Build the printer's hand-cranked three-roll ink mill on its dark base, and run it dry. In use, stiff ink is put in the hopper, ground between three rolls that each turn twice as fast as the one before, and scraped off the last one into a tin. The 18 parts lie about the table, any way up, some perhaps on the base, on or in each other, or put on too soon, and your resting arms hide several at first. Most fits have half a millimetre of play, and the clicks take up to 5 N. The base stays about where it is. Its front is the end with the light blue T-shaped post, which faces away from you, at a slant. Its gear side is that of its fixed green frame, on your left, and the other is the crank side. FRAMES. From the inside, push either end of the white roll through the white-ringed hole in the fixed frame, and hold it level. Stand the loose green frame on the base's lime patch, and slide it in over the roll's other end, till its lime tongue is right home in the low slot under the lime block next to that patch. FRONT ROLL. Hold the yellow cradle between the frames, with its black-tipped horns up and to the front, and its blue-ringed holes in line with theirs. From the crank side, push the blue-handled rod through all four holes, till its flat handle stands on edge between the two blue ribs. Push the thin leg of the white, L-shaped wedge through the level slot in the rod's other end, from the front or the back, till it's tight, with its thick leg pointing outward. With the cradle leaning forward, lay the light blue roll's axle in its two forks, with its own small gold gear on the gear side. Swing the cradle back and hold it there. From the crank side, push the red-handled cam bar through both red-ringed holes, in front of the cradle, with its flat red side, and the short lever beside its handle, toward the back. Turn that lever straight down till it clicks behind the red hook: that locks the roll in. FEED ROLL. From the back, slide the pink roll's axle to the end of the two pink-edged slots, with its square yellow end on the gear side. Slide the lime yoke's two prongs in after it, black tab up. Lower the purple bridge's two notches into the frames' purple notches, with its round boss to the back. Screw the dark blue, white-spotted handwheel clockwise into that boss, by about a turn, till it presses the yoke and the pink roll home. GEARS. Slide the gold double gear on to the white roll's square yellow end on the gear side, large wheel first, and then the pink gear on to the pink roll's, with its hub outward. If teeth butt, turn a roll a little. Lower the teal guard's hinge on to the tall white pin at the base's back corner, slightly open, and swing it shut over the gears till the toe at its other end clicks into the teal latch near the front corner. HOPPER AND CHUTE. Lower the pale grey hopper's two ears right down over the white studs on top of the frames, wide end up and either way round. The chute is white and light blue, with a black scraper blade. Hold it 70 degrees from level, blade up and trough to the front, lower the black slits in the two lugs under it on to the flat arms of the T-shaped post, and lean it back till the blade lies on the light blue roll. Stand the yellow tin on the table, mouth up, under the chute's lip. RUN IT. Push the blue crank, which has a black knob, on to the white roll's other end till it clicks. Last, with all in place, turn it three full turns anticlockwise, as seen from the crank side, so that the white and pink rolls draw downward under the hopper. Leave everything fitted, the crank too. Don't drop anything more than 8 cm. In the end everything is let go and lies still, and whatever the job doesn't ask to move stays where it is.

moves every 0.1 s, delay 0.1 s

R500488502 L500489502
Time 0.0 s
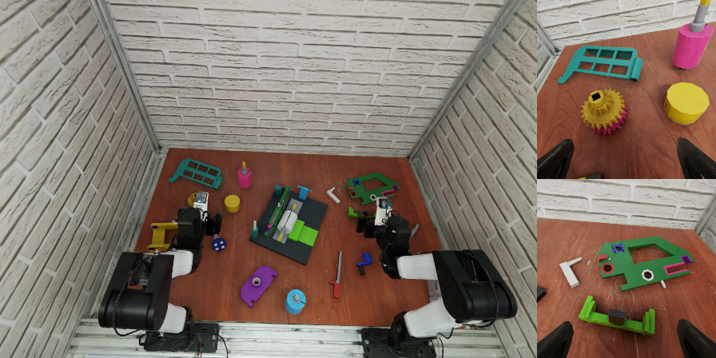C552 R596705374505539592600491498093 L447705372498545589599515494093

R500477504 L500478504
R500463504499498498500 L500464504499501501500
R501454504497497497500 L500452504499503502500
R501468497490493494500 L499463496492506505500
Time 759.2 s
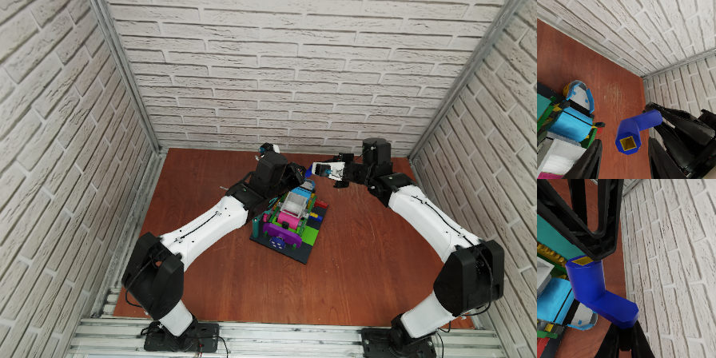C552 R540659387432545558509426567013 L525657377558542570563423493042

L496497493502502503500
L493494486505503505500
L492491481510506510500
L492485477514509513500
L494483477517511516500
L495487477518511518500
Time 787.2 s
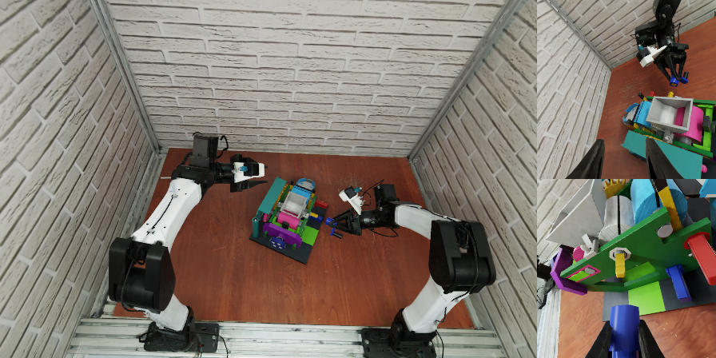C552 R554700359411544511537557573023 L499653371591533526506552415038

R486498505498500502490 L466505493483479504500
R493499502497501502490 L466506493482479503500
R497499501496501501490 L465508491482478503500
R498499499496501501490 L465508490482477503500
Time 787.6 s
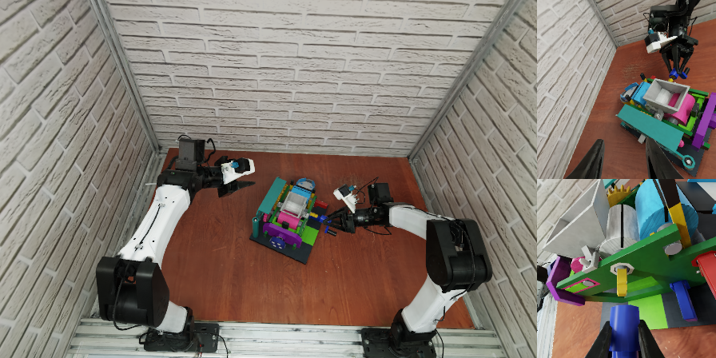C552 R550700361410542511536555575023 L490654370584540537519541411038

R498500498496500501490 L466508487483477503500
R498500498496500501490 L466508486483477502500
R498500498497500501490 L465510485484477502500
R498499498 L465511484484477501500
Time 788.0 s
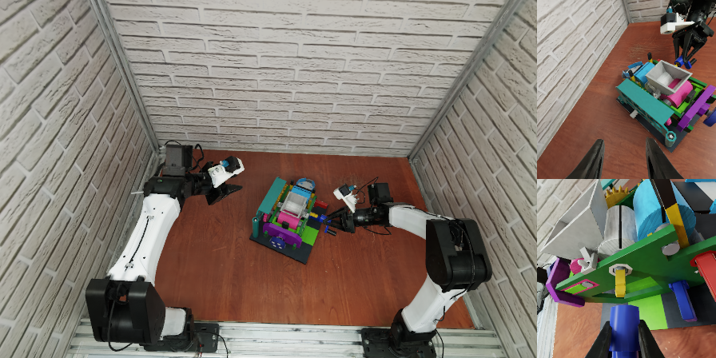C552 R550700362410542511536557574023 L479657366572551548540526412038

R499498498 L466512483484477501500
L467511481484477501500
L467511480485476501500
L468511479485477501500
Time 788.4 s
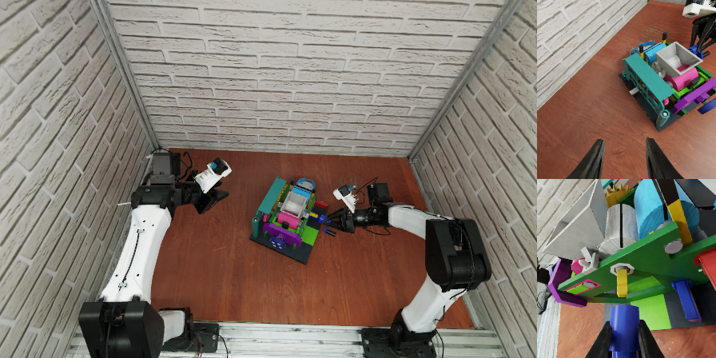C552 R550700361410542511536558573023 L469660361559560554559514420038

L476508484489483501500
L480507485491485501500
L482508486492486501500
L483507485492486501500
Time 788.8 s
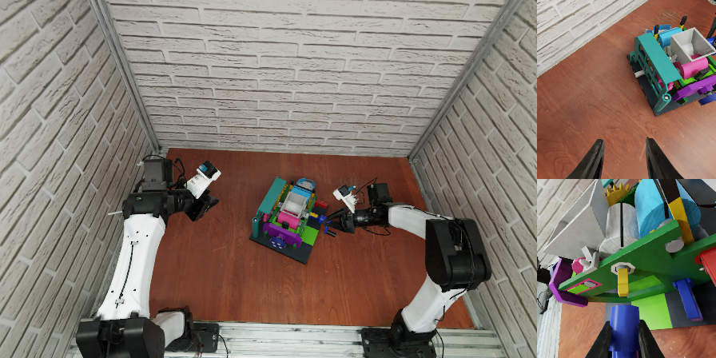C552 R550700361410542510535559573023 L462663356549567556571506430038

L484504488494488500500
L488502492496491500500
L490503493497492500500
L491502493497493501500
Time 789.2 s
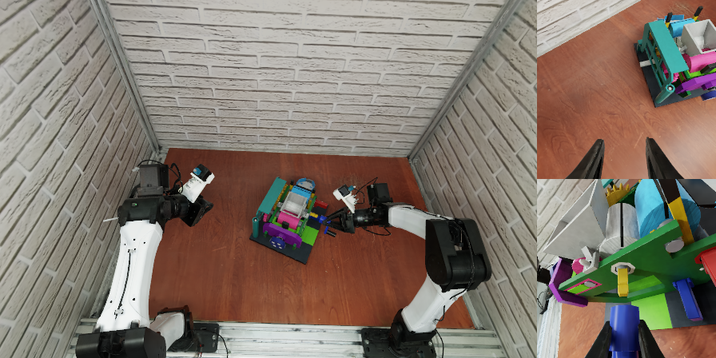C552 R550700361410542510535559573023 L458664353543571556578502438038

L491501492497493501500
L490500492498493501500
L490500492498493500500
L492500494498494500500
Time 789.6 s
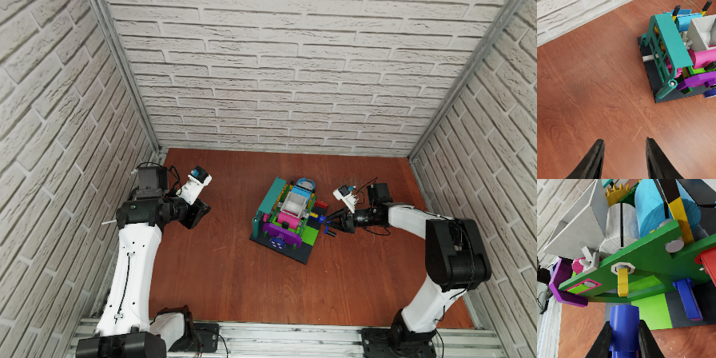C552 R550700361410542510535559573023 L456665351539573556581501442038

L494500496499496500500
L496499498
L496499498
L497498499
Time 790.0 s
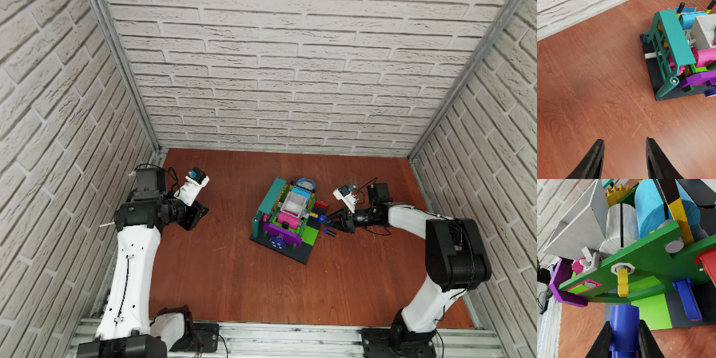C552 R550700361410542510535559573023 L455666350538574556583500444038

L497498499
L498498499
L499498499
hold
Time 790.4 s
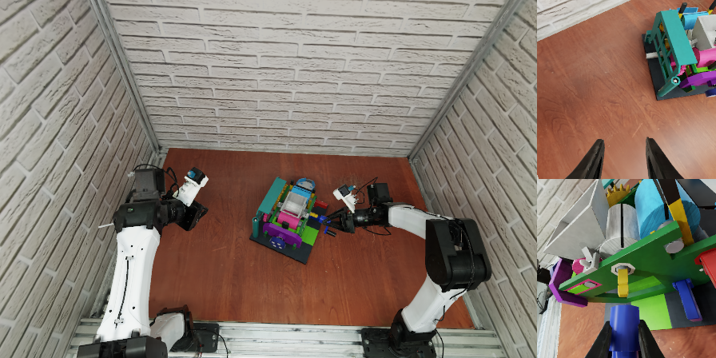C552 R550700361410542510535559573023 L454665350537573557584500445038

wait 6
R498499502
R496498503500500501490
R494498504500500502490
R493498504499500503490
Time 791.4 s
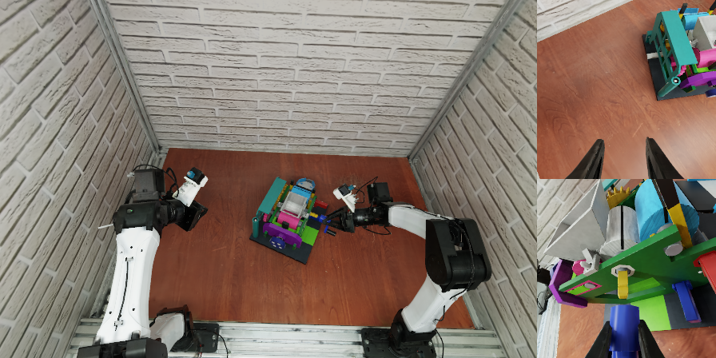C552 R550700361410541511535558574023 L454665350537573557584500445038

R493499502
R495501501
R497502501
R497503500
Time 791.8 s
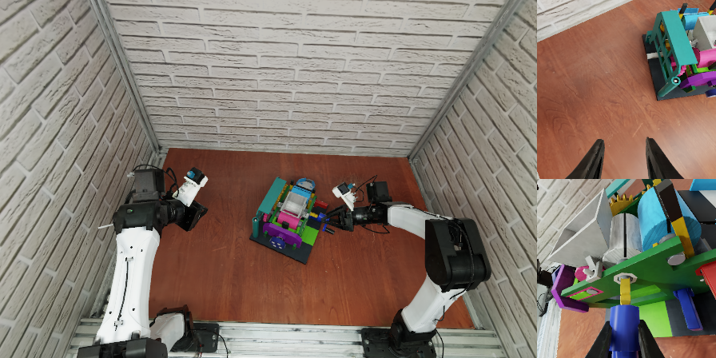C552 R548699362409540511534558574023 L454665350537573557584500445038

R498504500
R498504500
R498504499
R498504499
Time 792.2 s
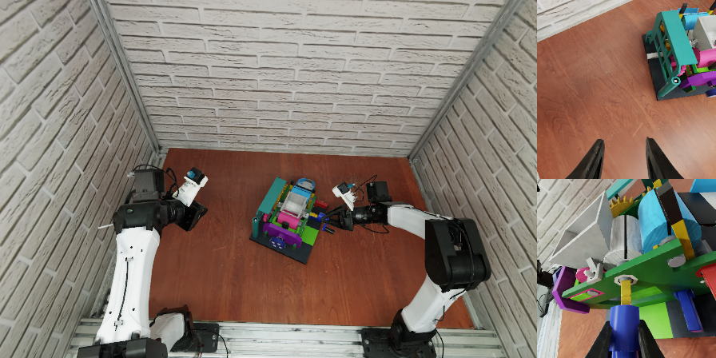C552 R548698362409539511534558574023 L454665350537573557584500445038

R499504499
R500504499
R501503499
R501502499
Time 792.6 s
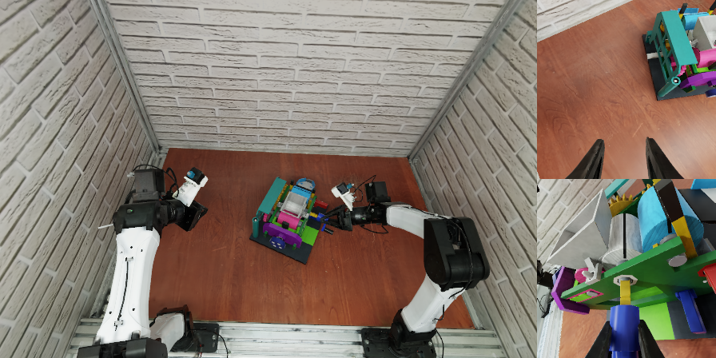C552 R548699362409539510534559573023 L454665350537573557584500445038

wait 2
R499501500498500500490
R497501501497500501490
R495501502495500502490
R493500503495500502490
R494497503500500501490
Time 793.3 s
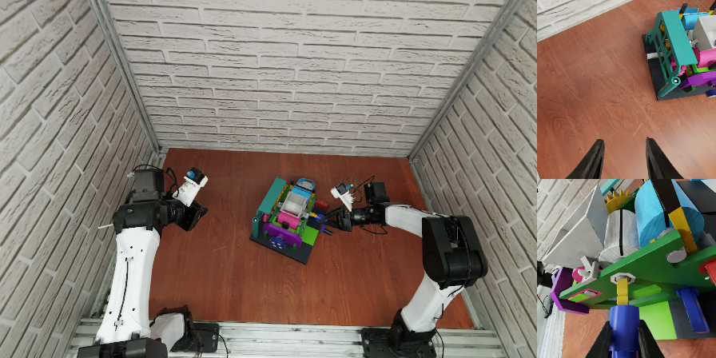C552 R547700362408539509533563571023 L454665350537573557584500445038

R495497503505500499490
R495497504506500498490
R495497504506500498490
R495497504506500498490
R495497504506500498490
R495497504506500498490
R495497504506500498490
R495497504507500498490
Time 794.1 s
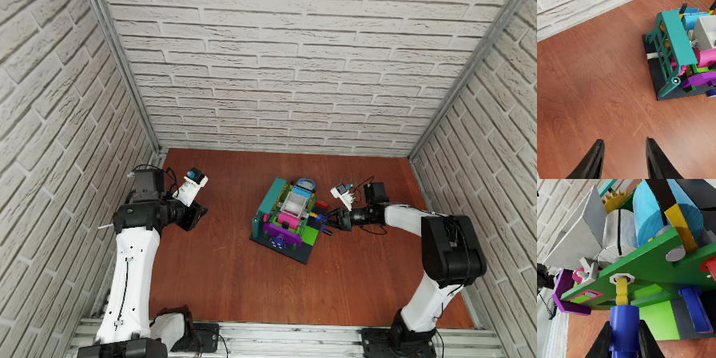C552 R547700362408538509533565569024 L454665350537573557584500445038

R495497504507499498490
R495497504507499498490
R495497504506500498490
R495497504506500498490
R495497504506500498490
R495497504507499498490
R499497502507499498490
R501497501506499498490
R504497500506499498490
R506497498505500498490
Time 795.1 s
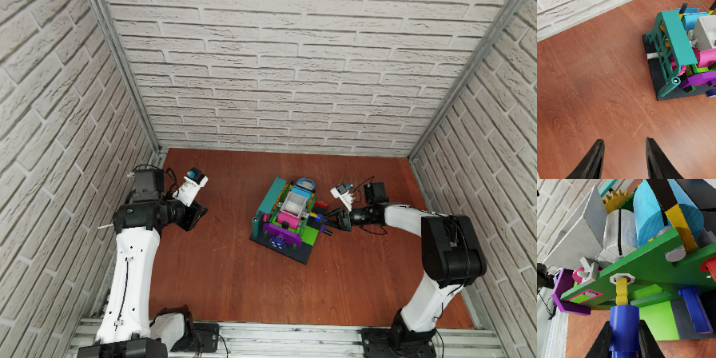C552 R547700362408538509533564570024 L454665350537573557584500445038

R509497497504500498490
R510497495503500498490
R510497495503500498490
R507496496
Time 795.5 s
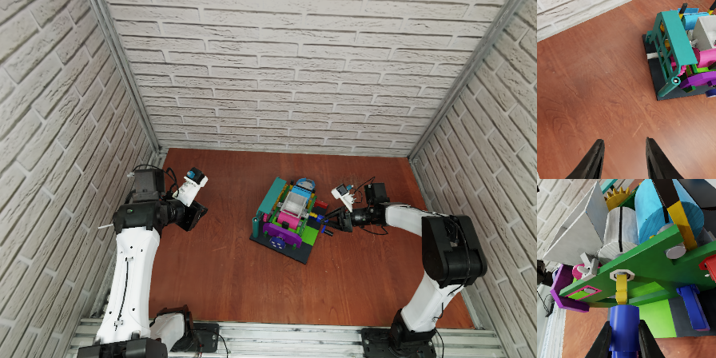C552 R548701362408538509533562571024 L454665350537573557584500445038

R504495496
R503494497
R503494497
R503494497
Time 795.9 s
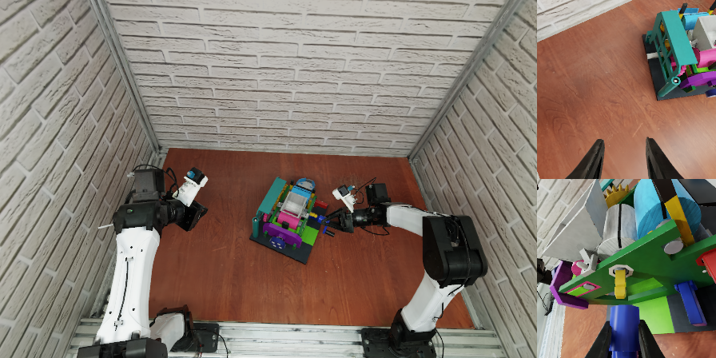C552 R549701361408539509533562572024 L454665350537573557584500445038

R503495498
R502498498
R501501498
R501503499
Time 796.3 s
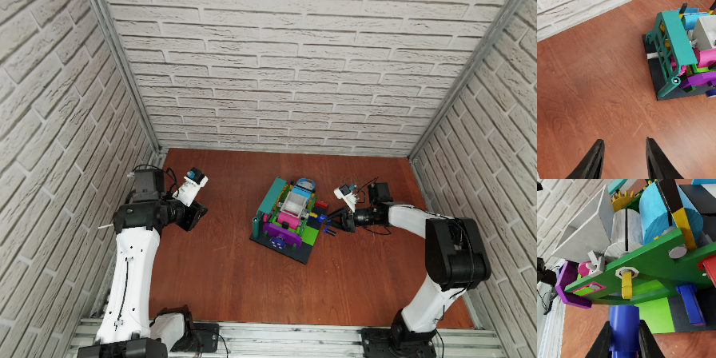C552 R549699361408539509533560573024 L454665350537573557584500445038

hold
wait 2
R498501503
R497501504
R495500506500501500490
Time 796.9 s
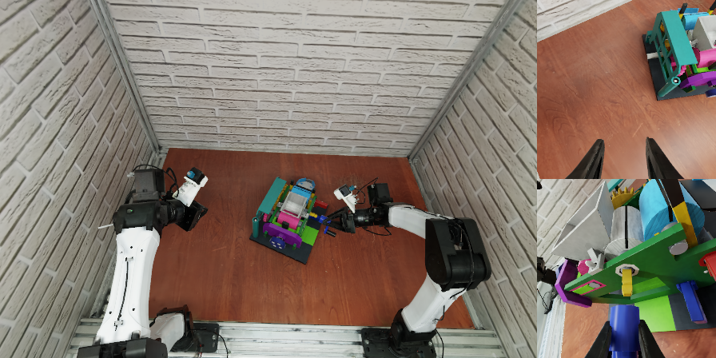C552 R549699360408539509533560573024 L454665350537573557584500445038

R494500507
R495500507
R495501505
R496501504
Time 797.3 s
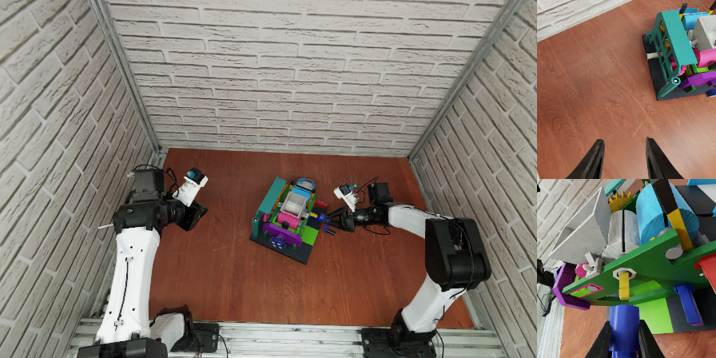C552 R549699362408539511534560573024 L454665350537573557584500445038

R496501503
R496502503
R496502503
R497502502
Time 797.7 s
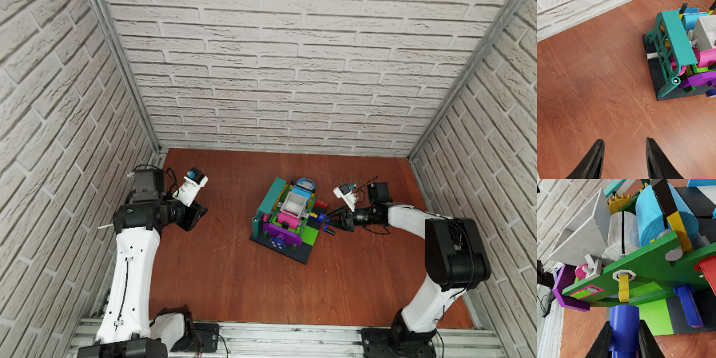C552 R549699362408539511534560573024 L454665350537573557584500445038

R498502502
R499502502
R500502501
R500502501
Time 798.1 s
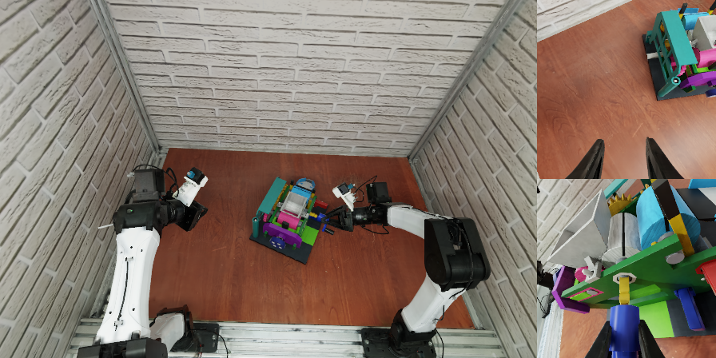C552 R548699362408539511534560573024 L454665350537573557584500445038

hold
hold
hold
hold
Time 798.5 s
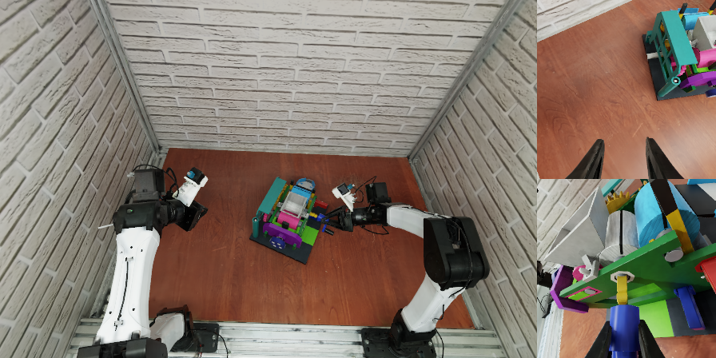C552 R548700362409539511534560572024 L454665350537573557584500445038

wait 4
R497500501498500501490
R495499501496500502490
R493499502494500503490
R492498502494500503490
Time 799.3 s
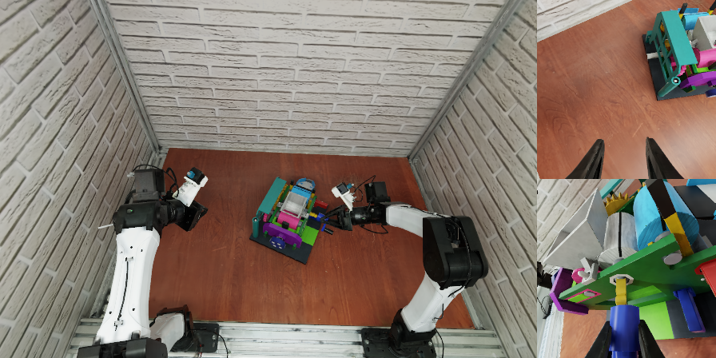C552 R548700363408539510534562571024 L454665350537573557584500445038

R493498501500500501490
R494498502506499499490
R494498502508499499490
R494498502508499499490
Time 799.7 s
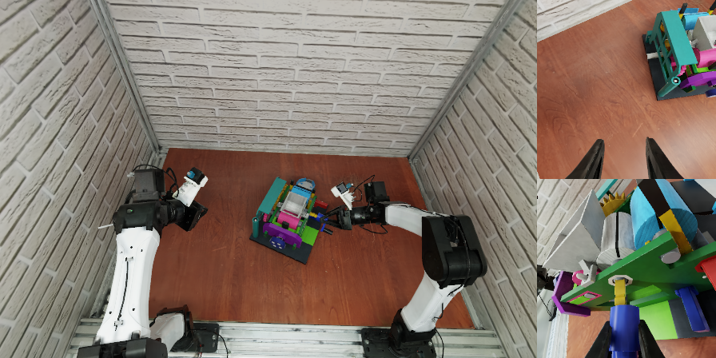C552 R547700363408539509534565568024 L454665350537573557584500445038

R494498502508499499490
R494497502507499499490
R494497502507499499490
R494497502507499499490
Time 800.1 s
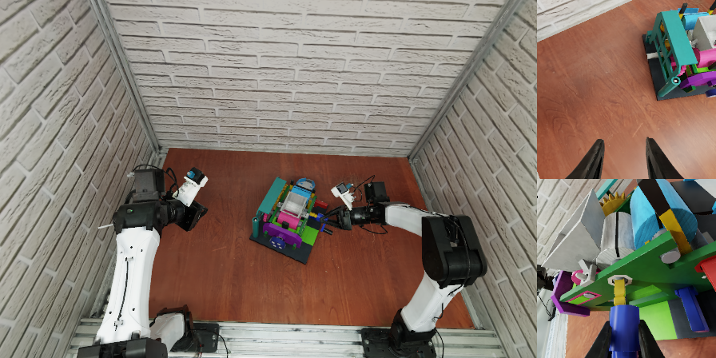C552 R547700363408538510534564568024 L454665350537573557584500445038

R494497502507499499490
R494497502507499499490
R494497502507499499490
R494497502507499499490
R494497502507499499490
R494497502507499499490
R494497502507499499490
R497497500507499499490
R500497499507498499490
R502498497507498499490
R505498496506498499490
R507497495504499499490
R509497493
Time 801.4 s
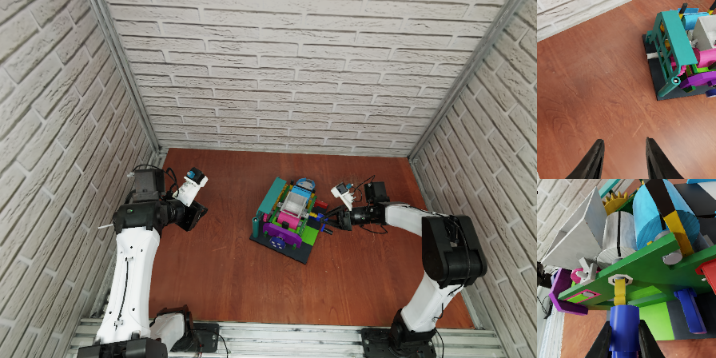C552 R547700363408539509533561572024 L454665350537573557584500445038

R508497493
R507496494
R505495495
R503495495
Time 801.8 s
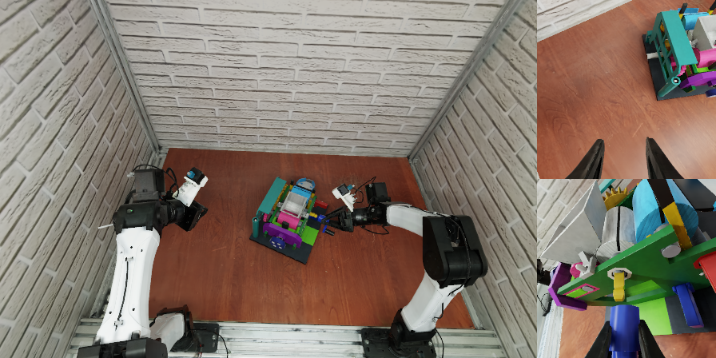C552 R549701362409539509533561572024 L454665350537573557584500445038

R503494495
R503494496
R503495496
R502497496
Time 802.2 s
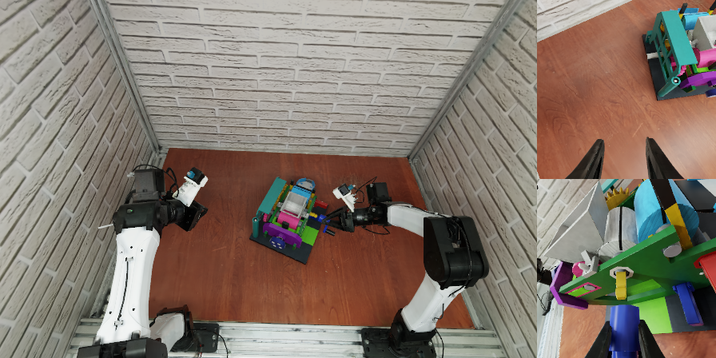C552 R549700362409539510534560573024 L454665350537573557584500445038

R501500496
R500501498
hold
hold
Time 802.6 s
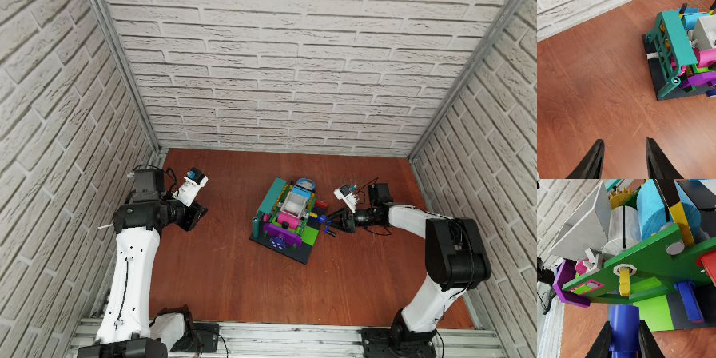C552 R550700361409540510534560573024 L454665350537573557584500445038

hold
R498499501
R496499503
R494499504
R492499506
R494499506
R494499505
R496500505
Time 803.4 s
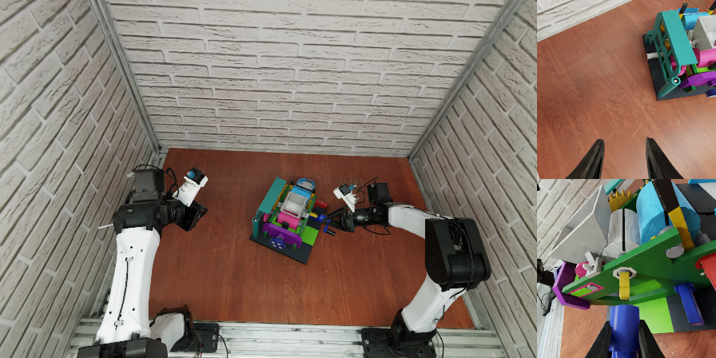C552 R549699361409539510534560573024 L454665350537573557584500445038

R496500504
R496500504
R496500504
R497500504
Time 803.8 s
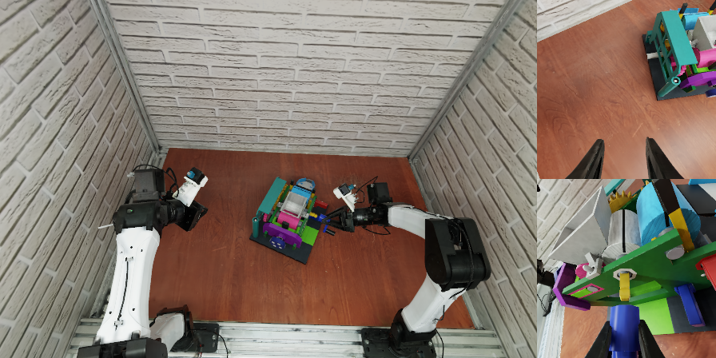C552 R549699362408539510534560572024 L454665350537573557584500445038

R498501504
R500501504
R500502502
R500503501
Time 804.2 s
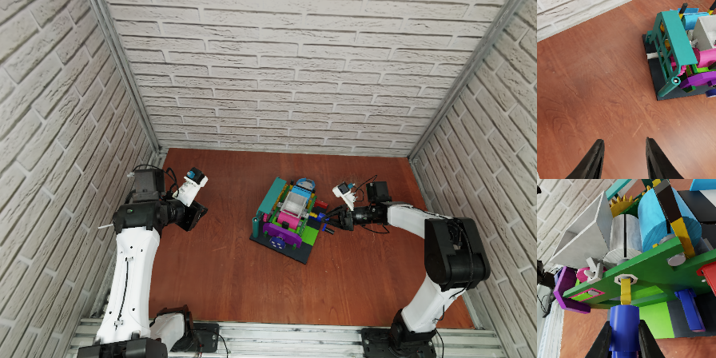C552 R548698362408539510533560573024 L454665350537573557584500445038

R500503500
R500503500
hold
hold
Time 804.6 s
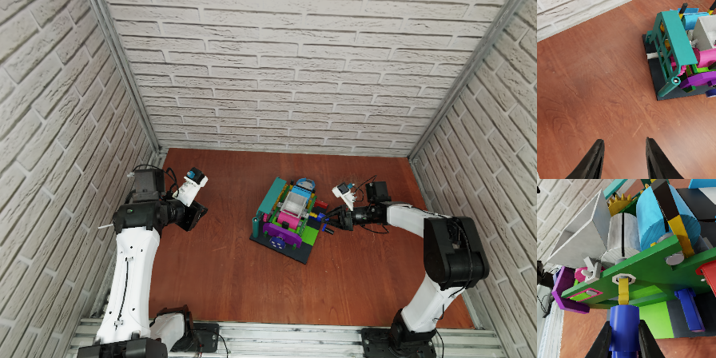C552 R548699363408539510534560573024 L454665350537573557584500445038

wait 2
R502501498
R504501497
R506501495
R508501494
R507501493
R506500494
R504500495
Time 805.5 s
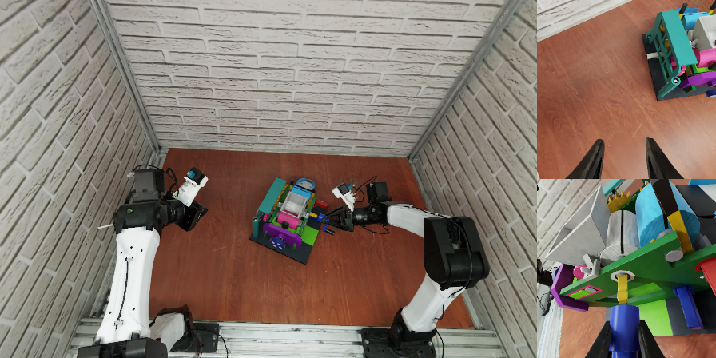C552 R549700362409539510534560573024 L454665350537573557584500445038

R503499495
R503499495
R503499495
R503499495
